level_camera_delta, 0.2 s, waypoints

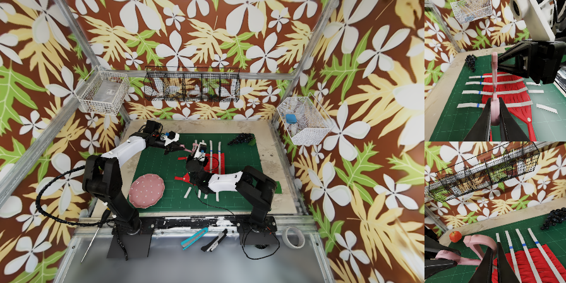R -60 671 455, 0 7 100, 95 30 -2, 9. L -143 679 464, 94 35 0, -4 12 -99, 9. Camera 880, 2 80 60, 100 -2 0

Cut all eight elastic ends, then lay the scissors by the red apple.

R510497534510501508491 L503495536509501496491
